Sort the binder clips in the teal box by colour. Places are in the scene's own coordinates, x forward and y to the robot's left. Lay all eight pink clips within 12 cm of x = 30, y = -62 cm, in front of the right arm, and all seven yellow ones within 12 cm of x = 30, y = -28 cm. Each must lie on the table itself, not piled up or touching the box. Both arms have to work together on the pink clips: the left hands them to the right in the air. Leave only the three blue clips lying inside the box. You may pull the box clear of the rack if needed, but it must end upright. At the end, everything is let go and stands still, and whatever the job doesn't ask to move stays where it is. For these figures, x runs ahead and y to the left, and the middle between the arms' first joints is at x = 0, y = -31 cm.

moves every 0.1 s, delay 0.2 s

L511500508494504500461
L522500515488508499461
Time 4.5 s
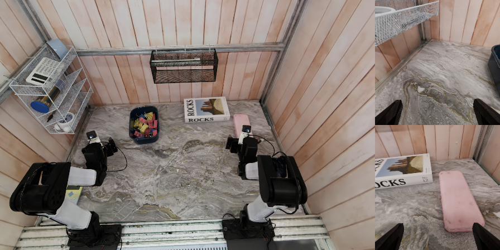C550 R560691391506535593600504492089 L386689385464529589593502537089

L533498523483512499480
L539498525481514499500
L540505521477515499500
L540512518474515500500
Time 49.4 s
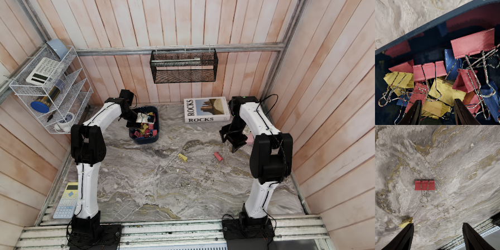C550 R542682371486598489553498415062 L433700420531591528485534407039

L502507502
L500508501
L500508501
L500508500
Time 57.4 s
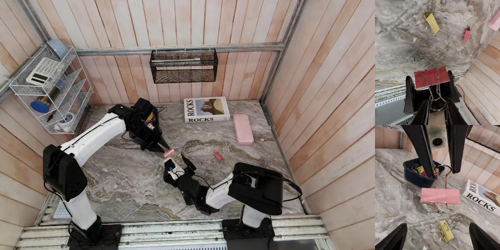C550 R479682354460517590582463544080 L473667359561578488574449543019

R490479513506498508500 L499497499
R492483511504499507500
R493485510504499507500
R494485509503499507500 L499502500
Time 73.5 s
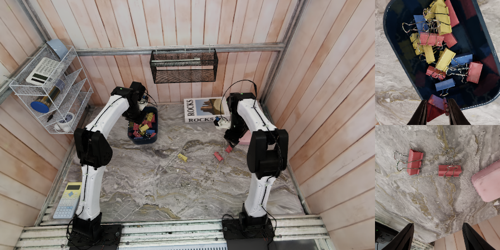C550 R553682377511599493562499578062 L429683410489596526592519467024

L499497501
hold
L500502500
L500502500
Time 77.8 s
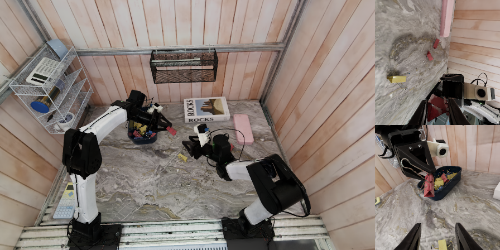C550 R493674376422516561562527573043 L475668391589546497546411507024

R497479505507501506500 L506484496501503493490
R497483505506501504500 L505486495501503493490
R489485511506501504500 L504488495501503495490
R482486516506500503500 L503492495501502496490
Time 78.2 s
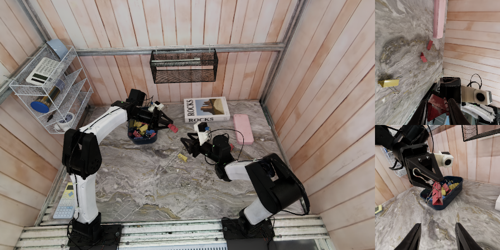C550 R492669377422508562562526574043 L477665392591541498541409506024

R480488518505500503500 L502496497
R483490517504501503500
R486491515503501502500
R487492513503501502500 L500503500
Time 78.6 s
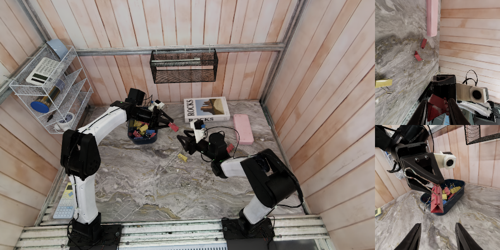C550 R487668380422506562561525575043 L477662391593537496537407504024

R489493512503501502500 L499503500
R490496511 L499503500
R490497511
R490495511502500502500
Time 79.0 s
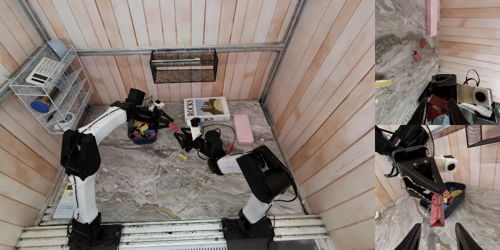C550 R484667382422505562561525575043 L478662391593536496536407504024

R491494510502500502500
R493495508
R495496505
R496497504
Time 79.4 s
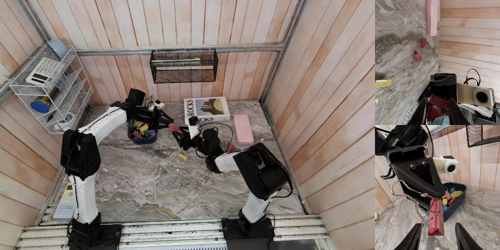C550 R482667384422505562561525575043 L478663391593536496537407504024

R496497504
R496497504
R497497504
R498496502502500501465
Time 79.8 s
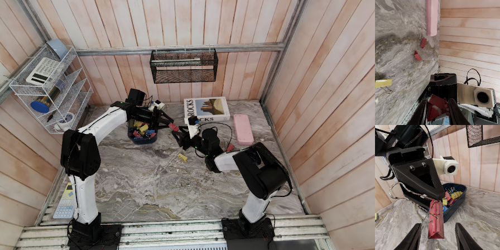C550 R482667385422505562561525575043 L478663391593536496537407504024

R499496501502500501465
R501497502502501501482
R502497503501502500486
R502497503501502500486
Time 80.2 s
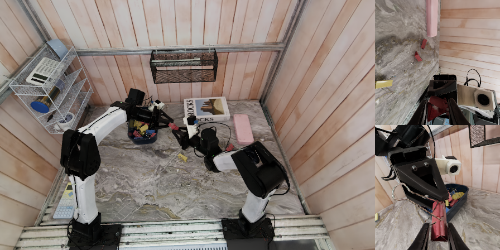C550 R480667385421504561560525576023 L477663391593537497537407503024

R502497502501501500486
R502497502
R502497502
R501497501
R500497501
R500497501
R500498501
R501498501
R500498501
R500498501
R500498501
R501498501
R501498501
R500498501
R500498500
R500498500
hold
R501498501
R501498501
hold
R500498500
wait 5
L501500500500500500514
L500500500499500500514
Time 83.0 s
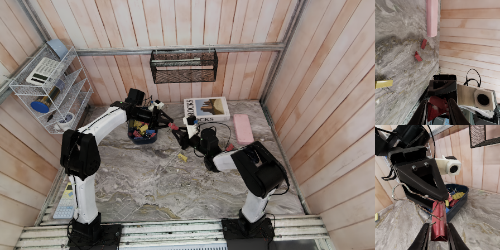C550 R480667385421504561560525576023 L477663391593537497537407503024

L486497502500501501511
R499499498 L472494504
R499500498 L471493505
R509507486497497500490 L468503511507503506500
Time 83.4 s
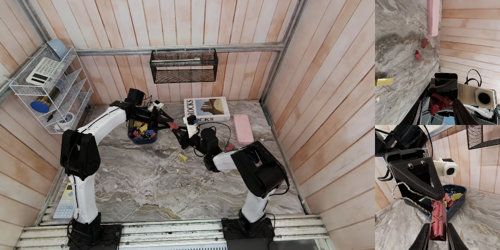C550 R481666386423503563562523575021 L476662390593538495538408505037

R520515476495497500490 L466514516511504513500
R531524471488497500490 L466523520514506518500
R534529470483496500490 L464534519514506522500
R523527476484495500490 L470533515510505519500
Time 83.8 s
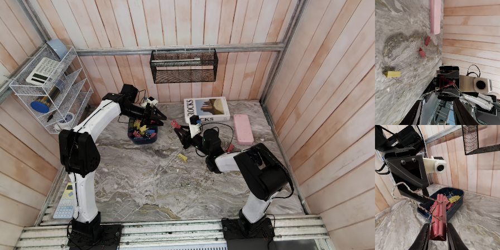C550 R485664384424501565563523574021 L468659391590543495543410499037

R521533475479494500490 L466536516510505519500
R522541472475493499490 L462537520511505520500
R520542474475494499490 L465533521511504517500
R522544472474494499490 L466533521511504519500
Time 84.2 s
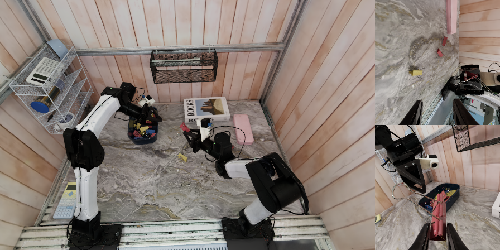C550 R495665380424504565563530572021 L461665394581558494557419488037

R523546469472493500490 L468531520512505520500
R520544471474493500490 L473526519511504517500
R521544469472493501490 L471527520512505518500
R521545466471492501490 L469530521512505520500
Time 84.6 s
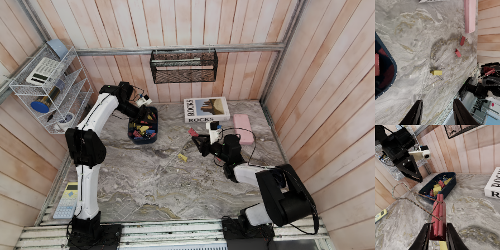C550 R504670376424513564563541566021 L454670397571570497568430478037

R518543468473493501490 L472527521511504517500
R519544465472492502490 L469529523512504519500
R520546462470491502490 L466530525513504520500
R517542464473492502490 L469527523511504518500
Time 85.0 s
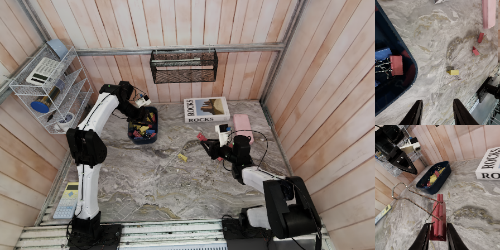C550 R513674372424522561563551559021 L449674399559580500576444469037

R516541461472492503490 L467529525512504519500
R517539459472491504490 L464531527514504520500
R515533464475492505490 L467529526512503517500
R514528464476492506490 L466525527513504518500
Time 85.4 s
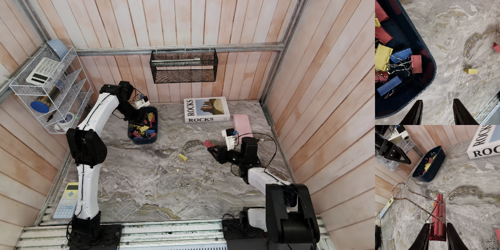C550 R522682367424534556563561549021 L443679401546589503582459461037

R511526463477490507490 L467515531516504517500
R512527463476491508490 L467516529516504517500
R503521466480492508490 L473512524513502513500
R497517465482492509490 L475505524513502511500
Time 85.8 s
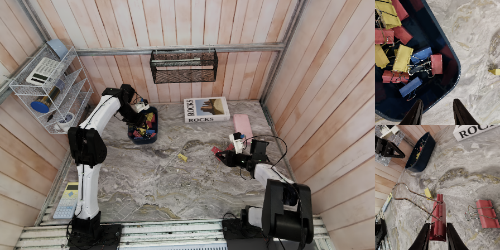C550 R531688364425543550564566539021 L437687404533594507585474454037

R496513467484493510490 L477498526514501510500
R499512472484495510490 L477497525514501509500
R498510474485496510490 L478497522513501508500
R495507474486496511490 L479497521512501508500
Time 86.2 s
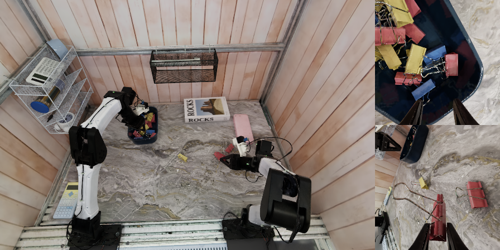C550 R536693360424549543564569534021 L433692406524597510585484450037

R495506476487496511490 L480496521511500507500
R495505477487497511490 L481496522511500507500
R495504477487497511490 L481496520511500507500
R493503478488498511490 L482496519510500506500
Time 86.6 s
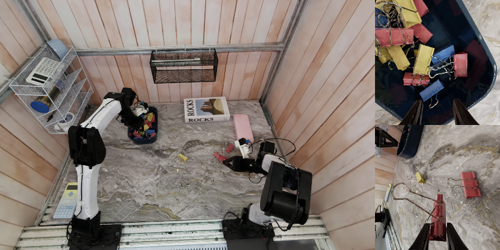C550 R539695357424551539563571531021 L431693407519597513585490448037

R491502479489498511490 L484494518510499505500
R489501481489499511490 L485492518509499503500
R489501483490499511490 L486492517509499503500
R489500484490500511490 L487492517508499502500
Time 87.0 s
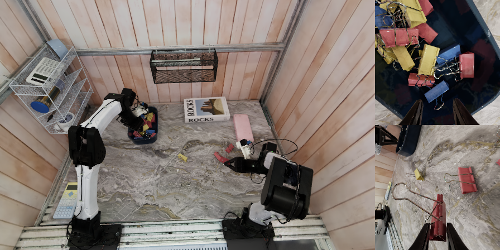C550 R540696356423552537563572530021 L429694408516598515584494447037

R489500484490500511490 L487492516508498502500
R490499486491500510490 L487492516508498502500
R491499487493500509490 L489492514507498502500
R493499490494500506490 L493494509505499502500
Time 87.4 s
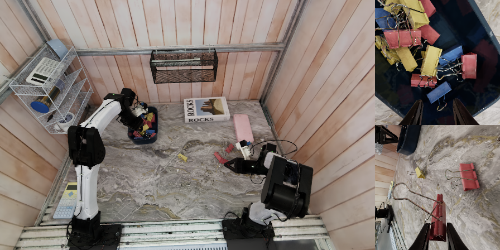C550 R539696355421551535561574528021 L428694409515597517585496447037

R495500493496500504490 L498498505
R497501495497500502490
R498502497
R499501498 L502501499
